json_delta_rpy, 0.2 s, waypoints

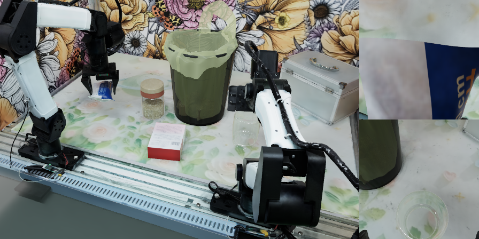R 228 -243 182, 77 21 -60, 26 -97 -1, 93. L 229 247 117, 0 0 -100, 50 -86 0, 70. Camera -580 -327 668, 77 29 -57, 35 -94 0

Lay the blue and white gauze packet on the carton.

{"right": {"position": {"x": -0.2, "y": -0.1, "z": -0.3}, "rotation": {"roll": 0.0, "pitch": 0.1, "yaw": 0.0}, "grip": 1.00}, "left": {"position": {"x": -22.7, "y": -35.0, "z": 5.6}, "rotation": {"roll": -0.2, "pitch": 0.6, "yaw": 1.5}, "grip": 0.72}}
